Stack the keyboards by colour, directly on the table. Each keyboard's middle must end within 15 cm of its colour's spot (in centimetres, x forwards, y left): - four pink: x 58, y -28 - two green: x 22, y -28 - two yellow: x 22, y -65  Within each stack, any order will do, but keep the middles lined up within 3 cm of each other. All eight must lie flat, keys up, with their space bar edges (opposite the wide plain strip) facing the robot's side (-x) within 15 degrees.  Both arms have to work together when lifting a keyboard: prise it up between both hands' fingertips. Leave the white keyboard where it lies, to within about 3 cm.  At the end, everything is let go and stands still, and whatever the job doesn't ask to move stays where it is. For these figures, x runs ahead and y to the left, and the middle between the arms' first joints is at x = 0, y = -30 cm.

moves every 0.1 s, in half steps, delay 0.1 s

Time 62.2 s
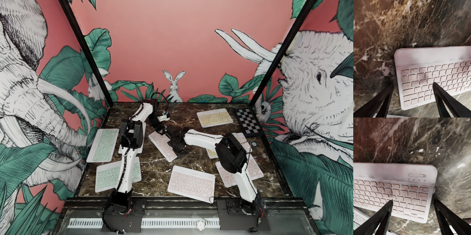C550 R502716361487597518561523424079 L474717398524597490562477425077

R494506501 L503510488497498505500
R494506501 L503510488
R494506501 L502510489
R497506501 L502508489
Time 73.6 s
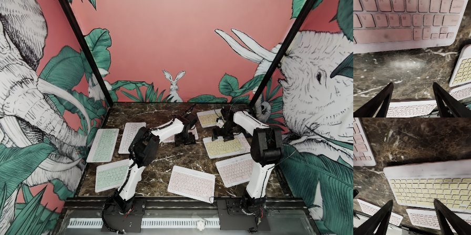C550 R571704374479598495598521507080 L521710366518598499598482510078

R547480464507488504500 L562438488518486490500
R557482451505486503500 L570438483518484490500
R544480464505488503500 L559438497517486487500
R544480464507488504500 L567440495517486487500
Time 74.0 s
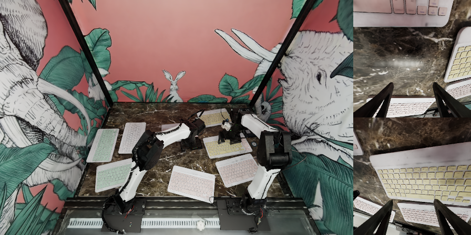C550 R580704368479598495597521509080 L529710358517599500598483512078

R546486458505486503500 L569446492516486486500
R556488446503486502500 L580450487515486488500
R545484460505488503500 L564458493514488490500
R545486460505488503500 L567468488512488493500
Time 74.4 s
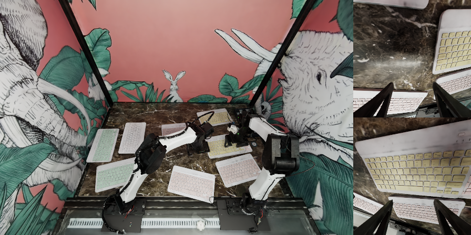C550 R589704363478598496597522511080 L539707352520598503597480514078

R547490456503486502500 L565476484510486495500
R555492447502486504500 L574476481510484495500
R544490457503488502500 L557474489509486494500
R542492456503486502500 L558474483509488494500
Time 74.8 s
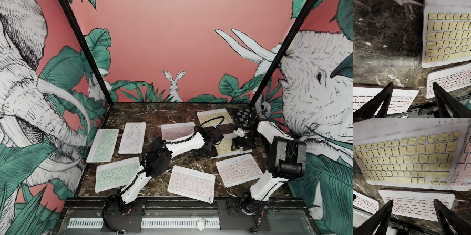C550 R598704358478597497597522513080 L549707345520598504596479516078

R544494450502484501500 L562476480509486494500
R554498445502484501500 L573478478509486494500
R545496452502488501500 L559478485509488494500
R541498455502486501500 L555482481509488494500
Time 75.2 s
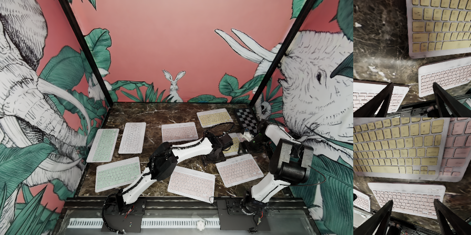C550 R606705352477597497596523516080 L558708339521598504596479519078

R534500458502486501500 L547484485508486495500
R534502458502486501500 L551482490509486494500
R535502460502488501500 L548484495509488494500
R522498473503488499500 L533480500508490495500
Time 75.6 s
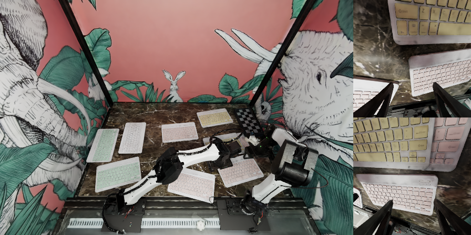C550 R613707346477597497595524518080 L565711333521598505595479521078

R514500478503488499500 L527480503509492494500
R510502480502490501500 L522480510509492494500
R508504479502492501500 L522482510509492494500
R510504480 L524484511509492494500
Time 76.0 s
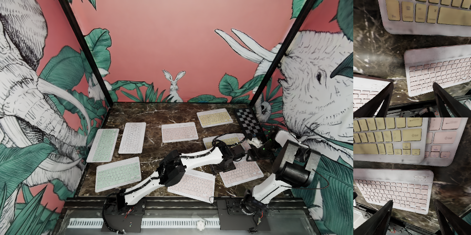C550 R616709344477597497595523521080 L568712330520598505595479523078

R507504481499494502500 L525486509509494494500
R506504483 L525482509509494494500
R506506483 L525480509510494492500
R502508482 L521476511510494492500
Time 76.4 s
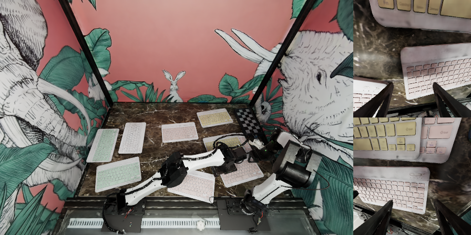C550 R619709343478597498595522522080 L570714328520598505595480524078

R497506482496496502500 L517474514510494492500
R495504485496496502500 L517474518510496492500
R492502486496496502500 L515474521510496492500
R494500487498496503500 L515474521508496491500
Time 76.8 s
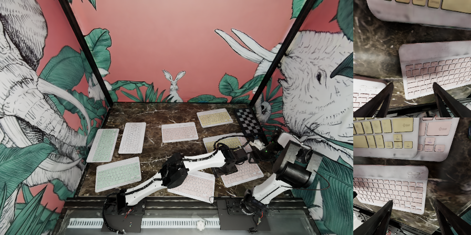C550 R620710343478598498595521523080 L571715327520598505595480525078

R492500486497496505500 L515472521508496491500
R493498488 L514474519507496493500
R494498491 L513478513506498494500
R494498491 L505490508
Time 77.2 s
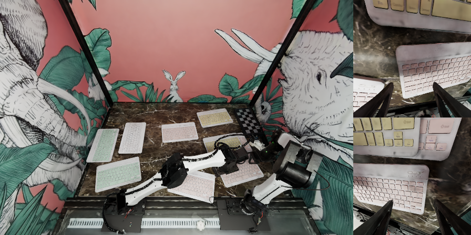C550 R620711342478598498594522524080 L573712329523597508594476525078

R493498493 L496504502
R494498494 L494510498
R495498497 L493510496
L493510496
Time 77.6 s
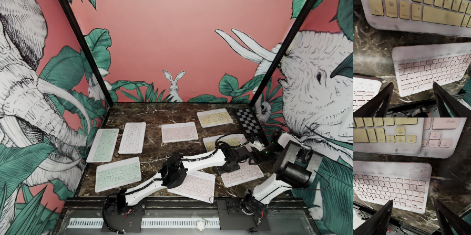C550 R619711341477597496594523525080 L574710330524597510593474525078

L495508497
L497506498
L498504499
hold
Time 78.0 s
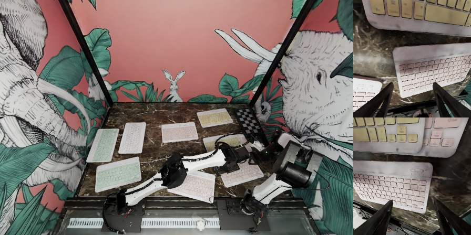C550 R619710341476597496594524524080 L573711329523597509594475525078

hold
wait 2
R504512505502500497500 L508508495496500495500
R506524506 L514516490493500493500
R508526510503498495500 L515518488491500492500
